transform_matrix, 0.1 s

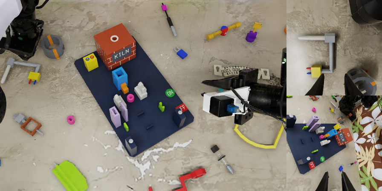R 296 -139 184, 46 74 -48, 74 -2 68, 25. L 483 309 67, 7 27 -96, 99 -17 2, 34. Camera 11 17 709, 46 -3 -89, -3 -100 2
right matrix: -0.497 0.735 0.461 0.296 0.667 -0.016 0.745 -0.139 0.555 0.677 -0.483 0.184; gripper: 0.025
left matrix: 0.155 0.985 0.071 0.483 0.947 -0.168 0.273 0.309 0.281 0.025 -0.959 0.067; gripper: 0.034

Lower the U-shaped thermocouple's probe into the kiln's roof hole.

right matrix: -0.686 0.568 0.454 0.283 0.593 0.076 0.802 -0.134 0.421 0.819 -0.389 0.190; gripper: 0.024
left matrix: 0.156 0.987 0.044 0.479 0.940 -0.162 0.300 0.317 0.303 -0.006 -0.953 0.060; gripper: 0.035
